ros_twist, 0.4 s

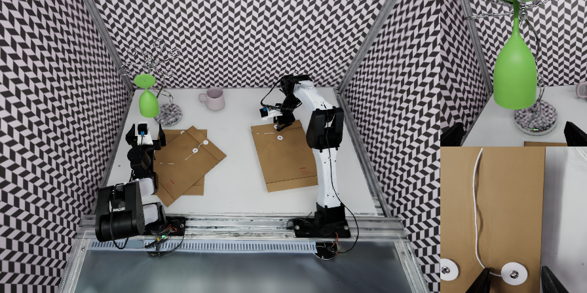R 453 -189 52, -10 22 -97, 99 15 -7, 47. L 332 360 197, 99 14 7, 15 -98 -16, 94. Camera -197 48 895, 53 3 -85, 2 -100 -2

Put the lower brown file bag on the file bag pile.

right_twist: {linear: {x: -0.068, y: 0.236, z: 0.025}, angular: {x: 0.00, y: -0.02, z: -0.92}}
right_gripper: {position: 0.004}
left_twist: {linear: {x: 0.000, y: 0.000, z: 0.000}, angular: {x: 0.00, y: 0.00, z: 0.00}}
left_gripper: {position: 0.094}
